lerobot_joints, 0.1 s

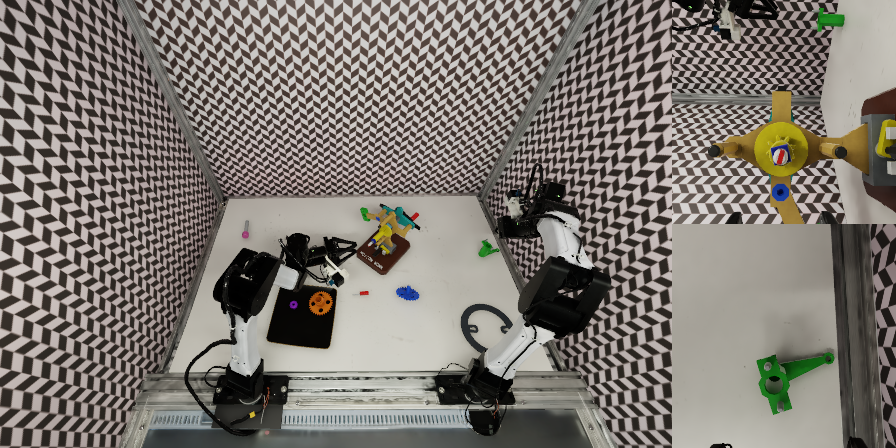R joints -27 105 93 -50 -11 -24, 420 -478 167, 48 -5 -88, -3 -100 5, 50. L joints -21 114 47 66 54 89, 370 17 148, 25 -97 -1, -3 1 -100, 34. Camera -120 56 881, 63 1 -78, 0 -100 -2
{"right_j1.pos": -27.1, "right_j2.pos": 104.5, "right_j3.pos": 93.0, "right_j4.pos": -50.1, "right_j5.pos": -11.1, "right_j6.pos": -23.7, "right_grip.pos": 55, "left_j1.pos": -21.0, "left_j2.pos": 113.5, "left_j3.pos": 46.6, "left_j4.pos": 66.3, "left_j5.pos": 54.3, "left_j6.pos": 89.3, "left_grip.pos": 37}

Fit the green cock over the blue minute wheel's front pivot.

{"right_j1.pos": -26.1, "right_j2.pos": 117.1, "right_j3.pos": 107.6, "right_j4.pos": -64.2, "right_j5.pos": -11.3, "right_j6.pos": -35.4, "right_grip.pos": 55, "left_j1.pos": -21.0, "left_j2.pos": 113.5, "left_j3.pos": 46.6, "left_j4.pos": 66.3, "left_j5.pos": 54.3, "left_j6.pos": 89.3, "left_grip.pos": 37}
